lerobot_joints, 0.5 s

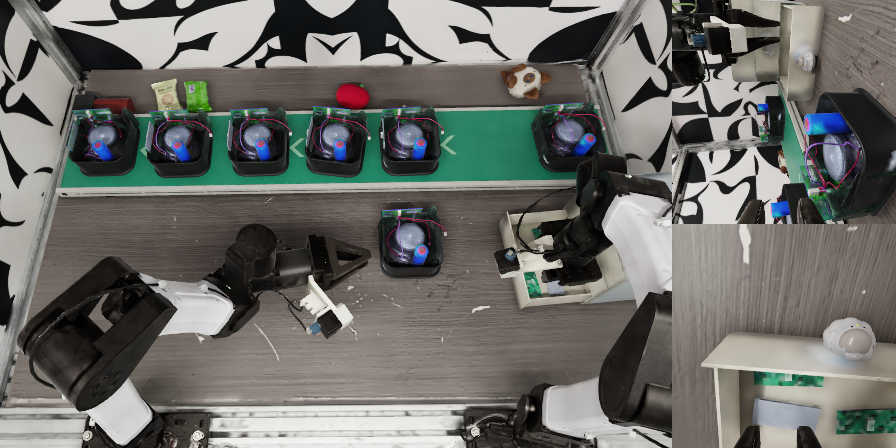R joints -13 90 61 -64 -4 -112, 246 -353 82, -5 9 -99, 99 15 -3, 16. L joints -39 105 33 59 39 96, 259 -46 121, 19 -96 -18, -6 17 -98, 16. Camera -17 -20 881, 41 2 -91, -1 -100 -2
{"right_j1.pos": -13.5, "right_j2.pos": 90.2, "right_j3.pos": 61.2, "right_j4.pos": -64.4, "right_j5.pos": -4.3, "right_j6.pos": -112.2, "right_grip.pos": 19, "left_j1.pos": -39.4, "left_j2.pos": 104.8, "left_j3.pos": 33.1, "left_j4.pos": 59.1, "left_j5.pos": 38.6, "left_j6.pos": 96.2, "left_grip.pos": 19}

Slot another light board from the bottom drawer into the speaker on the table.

{"right_j1.pos": -13.3, "right_j2.pos": 92.2, "right_j3.pos": 55.9, "right_j4.pos": -55.7, "right_j5.pos": -4.4, "right_j6.pos": -111.9, "right_grip.pos": 20, "left_j1.pos": -39.4, "left_j2.pos": 104.8, "left_j3.pos": 33.1, "left_j4.pos": 59.1, "left_j5.pos": 38.5, "left_j6.pos": 96.2, "left_grip.pos": 20}
